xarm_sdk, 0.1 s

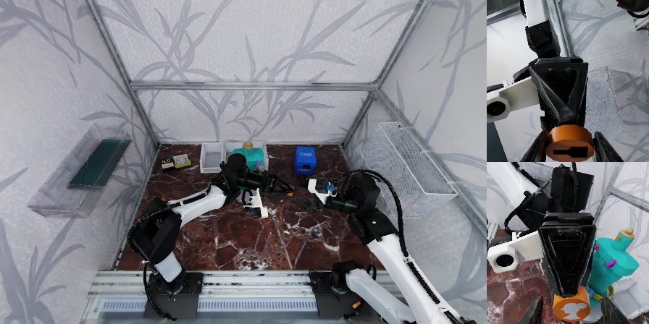R 211 -113 332, 36 92 -16, 92 -31 25, 49. L 215 -93 330, -34 -94 2, 25 -11 -96, 37. Camera -120 57 887, 63 -1 -77, 0 -100 1
right.set_servo_cartesian([210.5, -112.8, 332.4, 121.6, -72.6, 128.4])
right.set_gripper_position(469)
left.set_servo_cartesian([214.7, -93.2, 329.7, -88.5, 15.7, 160.5])
left.set_gripper_position(350)

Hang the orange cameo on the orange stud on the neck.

right.set_gripper_position(204)
left.set_servo_cartesian([214.6, -93.1, 329.0, -88.7, 15.5, 160.5])
left.set_gripper_position(280)
